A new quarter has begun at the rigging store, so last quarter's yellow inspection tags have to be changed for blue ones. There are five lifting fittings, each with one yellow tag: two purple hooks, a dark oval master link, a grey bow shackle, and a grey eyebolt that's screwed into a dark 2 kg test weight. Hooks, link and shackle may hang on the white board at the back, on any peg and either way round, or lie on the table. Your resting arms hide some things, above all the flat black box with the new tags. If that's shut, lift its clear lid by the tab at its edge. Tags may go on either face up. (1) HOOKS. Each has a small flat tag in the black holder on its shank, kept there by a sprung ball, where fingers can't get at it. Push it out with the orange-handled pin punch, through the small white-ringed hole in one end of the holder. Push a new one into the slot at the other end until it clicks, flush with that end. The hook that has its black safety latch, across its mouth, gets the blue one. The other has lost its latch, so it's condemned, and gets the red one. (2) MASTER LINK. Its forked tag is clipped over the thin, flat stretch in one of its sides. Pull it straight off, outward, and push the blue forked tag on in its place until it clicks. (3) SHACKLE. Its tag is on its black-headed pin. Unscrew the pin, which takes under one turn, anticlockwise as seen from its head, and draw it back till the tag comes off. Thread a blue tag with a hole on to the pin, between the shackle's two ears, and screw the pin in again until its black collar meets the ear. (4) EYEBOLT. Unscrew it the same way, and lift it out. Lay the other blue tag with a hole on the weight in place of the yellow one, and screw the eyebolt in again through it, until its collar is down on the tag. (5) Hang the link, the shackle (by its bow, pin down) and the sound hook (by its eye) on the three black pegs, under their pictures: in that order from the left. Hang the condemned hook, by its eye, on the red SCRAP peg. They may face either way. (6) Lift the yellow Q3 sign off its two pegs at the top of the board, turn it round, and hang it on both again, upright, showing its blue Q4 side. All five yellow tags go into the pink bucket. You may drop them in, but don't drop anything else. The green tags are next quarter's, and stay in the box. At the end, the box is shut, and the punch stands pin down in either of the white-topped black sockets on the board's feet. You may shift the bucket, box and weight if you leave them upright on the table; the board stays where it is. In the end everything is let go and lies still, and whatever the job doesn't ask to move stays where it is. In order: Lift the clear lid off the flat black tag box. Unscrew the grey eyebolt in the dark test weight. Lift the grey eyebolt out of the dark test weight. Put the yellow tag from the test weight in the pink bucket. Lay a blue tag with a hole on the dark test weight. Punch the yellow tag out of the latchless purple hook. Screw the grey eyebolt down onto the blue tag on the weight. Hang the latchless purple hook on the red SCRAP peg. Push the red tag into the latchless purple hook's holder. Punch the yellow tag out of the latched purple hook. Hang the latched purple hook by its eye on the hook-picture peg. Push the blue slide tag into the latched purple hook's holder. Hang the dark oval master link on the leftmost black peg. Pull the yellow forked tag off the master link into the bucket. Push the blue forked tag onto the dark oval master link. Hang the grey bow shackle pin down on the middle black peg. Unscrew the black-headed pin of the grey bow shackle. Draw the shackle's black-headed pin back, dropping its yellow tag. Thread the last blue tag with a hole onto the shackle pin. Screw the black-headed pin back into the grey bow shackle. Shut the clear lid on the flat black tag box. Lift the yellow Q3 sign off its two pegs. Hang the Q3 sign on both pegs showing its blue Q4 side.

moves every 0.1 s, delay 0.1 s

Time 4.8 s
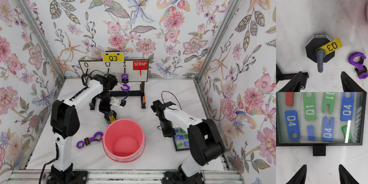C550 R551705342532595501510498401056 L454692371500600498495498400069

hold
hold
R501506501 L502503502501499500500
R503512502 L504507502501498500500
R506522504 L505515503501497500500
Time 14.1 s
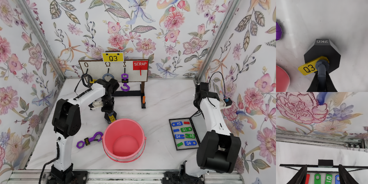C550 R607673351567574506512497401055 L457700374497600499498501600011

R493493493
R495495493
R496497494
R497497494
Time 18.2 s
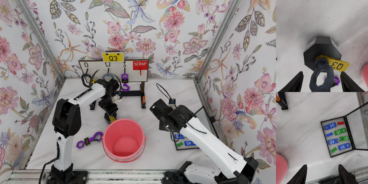C550 R540665335519588544598485487055 L456701371498600498567500426068

R459503489491485502500 L504499502501555497500
R458502489491485502500 L505499502500557497500
R461503490491486502500 L505498502501553497500
R459504490491484502500 L505499502501537496500
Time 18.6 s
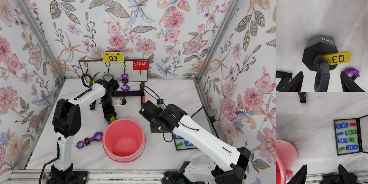C550 R527664333510590543599487503055 L455701371497600497521498402068

R457504489491483501500 L506500502501522496500
R459505489491483501500 L506501503501511496500
R456506489491482501500 L506500503502506496500
R456507489490481501500 L506500503502503496500
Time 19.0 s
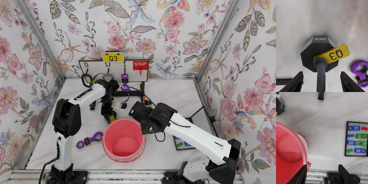C550 R516663331503592540598489518055 L454701371496600497503497400068

R457507490491482501500 L507500503502501496500
R455508489491481501500 L507498504502501496495
R452509489491480501500 L507498505502500496495
R454509490492481502500 L506498504502500496494
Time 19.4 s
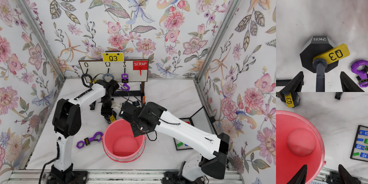C550 R503662328496594535593491535055 L454702371497600497502497400064

R456511491492482502500 L506498503502500496494
R461511491493483502500 L505498501501500497494
R463510492493485502500 L503498500500500498494
R466510493494486502500 L501497499500500499494
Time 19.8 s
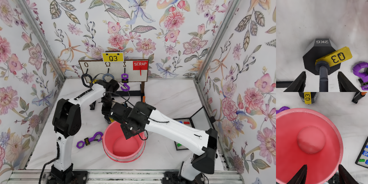C550 R493663326490595530587493549055 L456702372499600498502498400056

R471510494494488502500 L501497499500500499494
R475511495495490502500 L500497499500500500494
R478510495495491502500 L500497500501500500494
R479510495495492501500 L499497500501500500494
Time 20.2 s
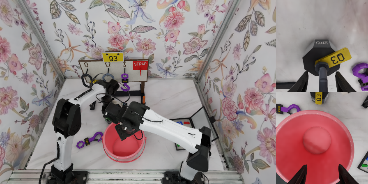C550 R487664326487595527583495555055 L456702372500600498502498400048

R479510496495492501500 L499497500501500500494
R479510496495492501500 L499497500501500500494
R480510495495493501500 L499498500500500500494
R483509495496494501500 L499498500500500500494
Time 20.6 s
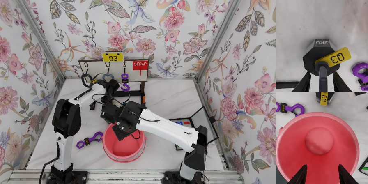C550 R484665325486596526581496559055 L456702372500600498502498400039

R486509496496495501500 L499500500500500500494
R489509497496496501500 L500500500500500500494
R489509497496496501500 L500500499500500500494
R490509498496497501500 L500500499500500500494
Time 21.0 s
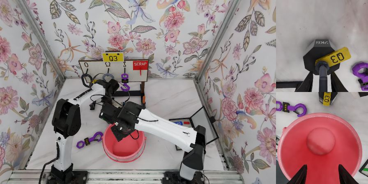C550 R483665325486596525580496560055 L456702372500600498502498400031

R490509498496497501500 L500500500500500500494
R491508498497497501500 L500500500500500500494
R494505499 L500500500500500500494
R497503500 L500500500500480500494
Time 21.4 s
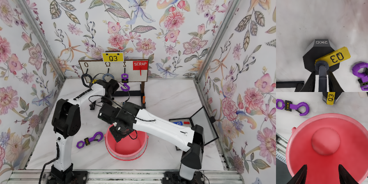C550 R481667324484596522578499563055 L456701372500600498502498400023

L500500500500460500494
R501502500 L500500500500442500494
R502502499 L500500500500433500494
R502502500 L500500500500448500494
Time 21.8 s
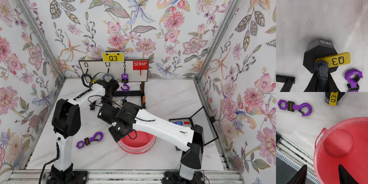C550 R480666324483596522577500563055 L456701372500600499541499409015

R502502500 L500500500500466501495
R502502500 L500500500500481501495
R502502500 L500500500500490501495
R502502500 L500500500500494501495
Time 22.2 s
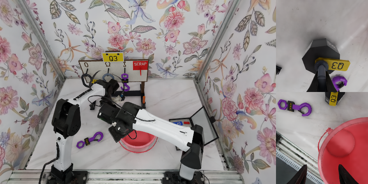C550 R480667324483596521577500563055 L457701372500600499563499422011

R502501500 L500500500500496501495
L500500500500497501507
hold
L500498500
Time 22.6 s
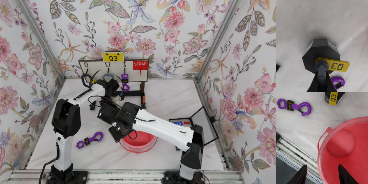C550 R480667324483596521577499563055 L457701372500600499566500425011

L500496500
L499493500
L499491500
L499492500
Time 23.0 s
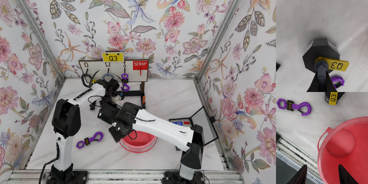C550 R480667324483596521577499563055 L457700372500600499567500426011

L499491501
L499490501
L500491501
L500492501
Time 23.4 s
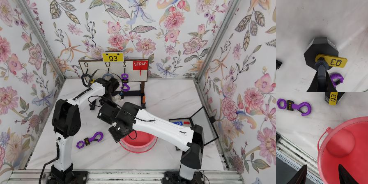C550 R480667324483596521577499563055 L457698372499600499567500426011

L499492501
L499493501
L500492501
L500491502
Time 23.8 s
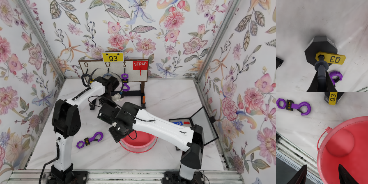C550 R480667324484596521577499563055 L456696371499600499567500426011

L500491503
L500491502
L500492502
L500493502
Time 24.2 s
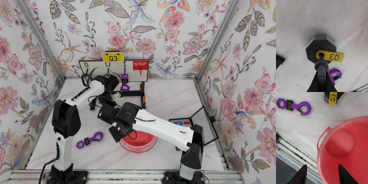C550 R481667324484596521577499563055 L457693371499600499567500426011

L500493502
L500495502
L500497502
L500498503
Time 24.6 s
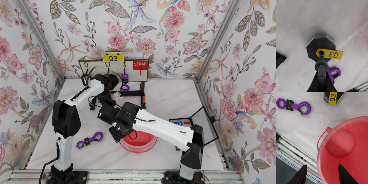C550 R481667324484596521577499563055 L457691371499600499567500426011

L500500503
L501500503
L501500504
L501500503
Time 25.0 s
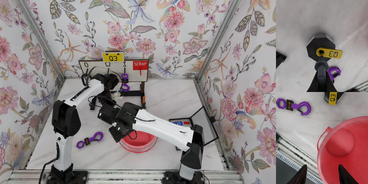C550 R481667324484596521577499563055 L457690371499600499567500426011

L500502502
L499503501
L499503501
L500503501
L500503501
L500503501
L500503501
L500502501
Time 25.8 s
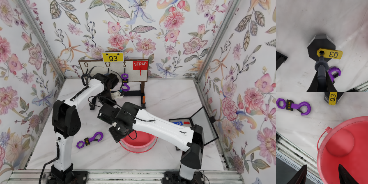C550 R481667324484596521577499563055 L457690372499600499567500425011

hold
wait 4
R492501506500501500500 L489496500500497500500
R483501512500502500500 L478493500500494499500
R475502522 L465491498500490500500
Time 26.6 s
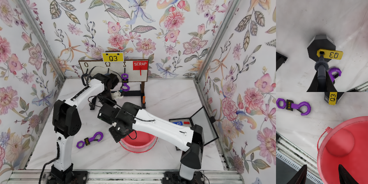C550 R479667325484596521577499563055 L456691372499600499567500426011

R471503531500503501500 L453489496500487500500
R474504535500504500500 L450484495501486499500
R479505537 L452484495503486498500
R482507538500502500500 L454488494503486499500
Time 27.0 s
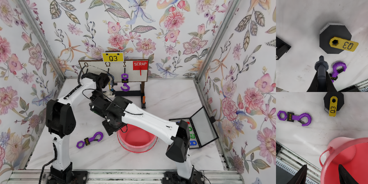C550 R470669335484596523580499559055 L441690372499600497577499436011

R486509539 L454494493503487499500
R491507526 L469495496503491499500
R492511525499499500500 L469498498503490499500
R493515526498499500500 L467500499504490499500
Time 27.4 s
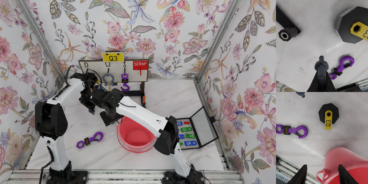C550 R467672346486596524582498557055 L429690371499600496584498445011

R489518534 L459503497503488499500
R490527537498501500500 L460501498504488500500
R491532534 L469499501505490500500
R490533528499500501500 L478498501505493500500
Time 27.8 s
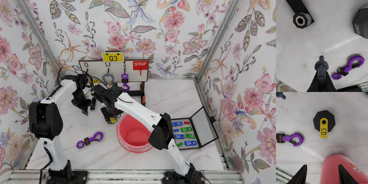C550 R466679357489597523584497555055 L417693371500600495590498456011

R487533522 L486496500504495500500
R487531518501499504500 L491494499503497500500
R488532514500499503500 L495493498503498500500
R488528512500500504500 L497493497503499500500
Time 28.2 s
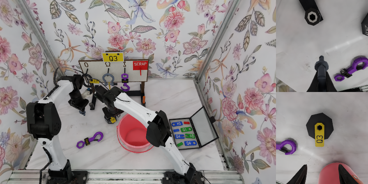C550 R465688361489597522584497554055 L415694371500600496591499459011

R488524512501500504500 L497493497503499499500
R490518509500500503500 L497493497503499500500
R491516507 L497494498
R492515505 L498496499
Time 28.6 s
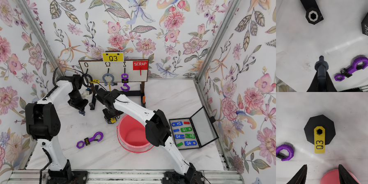C550 R464693363488597523584497554055 L414693371500600499591499459011

R493517504
R493517503
R493516503
R492516503
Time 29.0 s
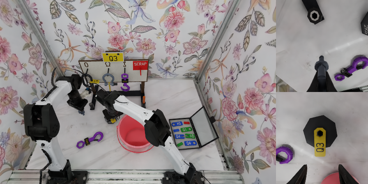C550 R463695364488596524584498554055 L414692371500600499591500460011

R493516502
R494514501
R494512501
R495510501
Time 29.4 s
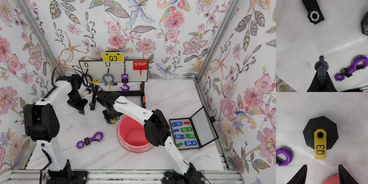C550 R463697364488596524584498554055 L414692371500600499591500460011

R494509501
R495509501
R495509500
R496508500
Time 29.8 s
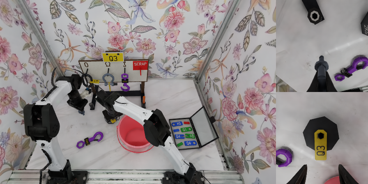C550 R462698364487596524584498554055 L414692371500600499591500460011

R497506500
R498503500
hold
hold
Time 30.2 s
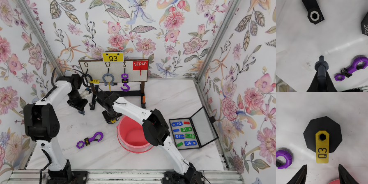C550 R461700364487597522584499554055 L414692371500600499591500460011

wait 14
R500503502
R500507504
R499515506501501500500
R498522507
R500526505
R502526504
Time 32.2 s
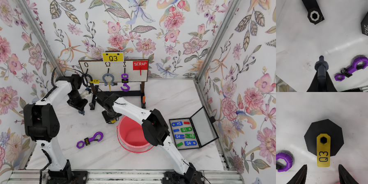C550 R460703365485596523584500554055 L414692371500600499591500460011

R503522503
R502517503
R502514503
R502512503
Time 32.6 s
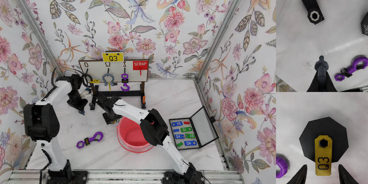C550 R460707365486596523584500554055 L414692371500600499591500460011

R503511502
R504511502
R505510501
R504509501
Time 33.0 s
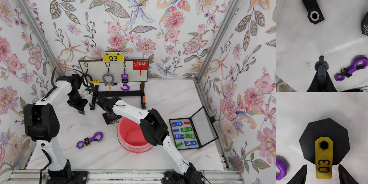C550 R460708366485596524584500554055 L414692371500600499591500460011

R504509501499501499460
R504509501499501499460
R504508501499501498463
R504507500499501498474
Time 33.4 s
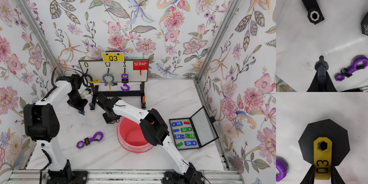C550 R460708366485596524584500554027 L414692371500600499591500460011

R505507499499500498474
R505506499499500498474
R504487499
R505468498
R504468499
R502472499
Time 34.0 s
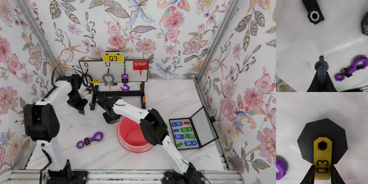C550 R460704367486596523585499553027 L414693371500600499591500460011

R503483497
R503489496
R501489498
R499488499
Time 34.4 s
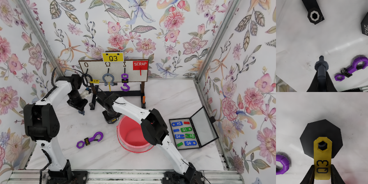C550 R461703366488597522585499553027 L414693371500600499591500460011

R498488500
R497489501
R498492500
R499494500
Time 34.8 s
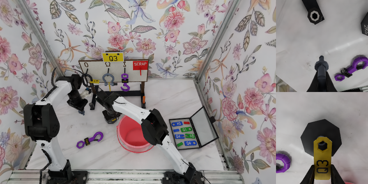C550 R461702366487597522585499553027 L414693371500600499591500460011

R499495500
R499495500
R499495500
R499495500
R499495500
R499496501
R499496501
R499496501
R499496500
R499496500
R499496501
R500498501
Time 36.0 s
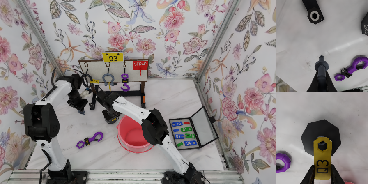C550 R461701366487596523585499553027 L414693371500600499591500460011

hold
hold
hold
R501490497502501500490
R502478495503503499490
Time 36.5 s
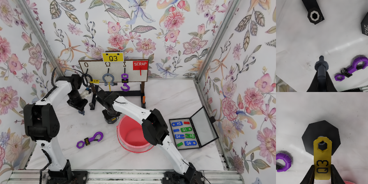C550 R461700366487596523585499553027 L414693371500600499591500460011

R508457493507506499490
R514441489510509498490
R526435483512512497490
R535435481514514496490
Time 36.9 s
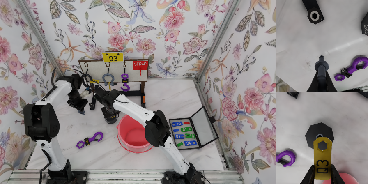C550 R463684364487593534587495549027 L414693371500600499591500460011

R546448475514516495490
R554464470514518493490
R551486467512516492490
R543496470511515493490
